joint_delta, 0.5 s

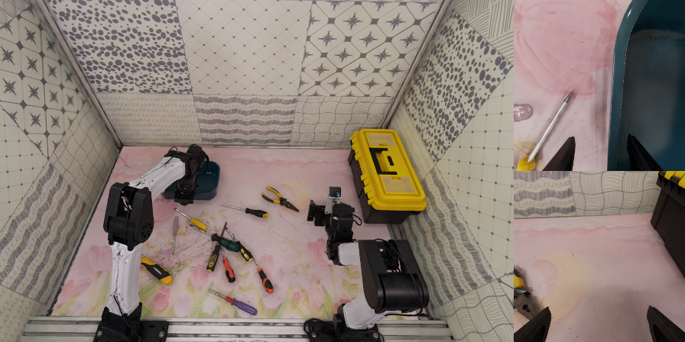R joints 2 90 24 43 1 2, 394 -295 82, 92 0 -40, -1 -100 -3, 92. L joints -17 129 106 -64 -17 -107, 441 221 43, 12 24 -96, 99 0 12, 50. Camera -119 -42 902, 63 -1 -78, 0 -100 1

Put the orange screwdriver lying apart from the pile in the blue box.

L499482540428503499499
